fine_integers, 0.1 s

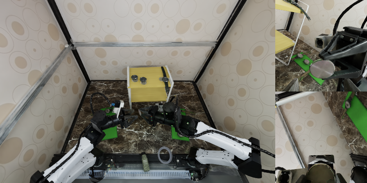R 201 23 301, 44 83 -34, -41 -14 -90, 39. L 191 72 299, 36 -93 0, -84 -32 43, 60. Camera -119 53 876, 64 0 -77, 0 -100 1
20081,2311,30085,-17685,7392,-1274,3852,19120,7163,29892,15778,-6298,11487,5970

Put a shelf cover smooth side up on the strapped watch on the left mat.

20103,2259,29887,-17724,7469,-1348,3492,19219,6955,29687,15883,-6284,11405,6050
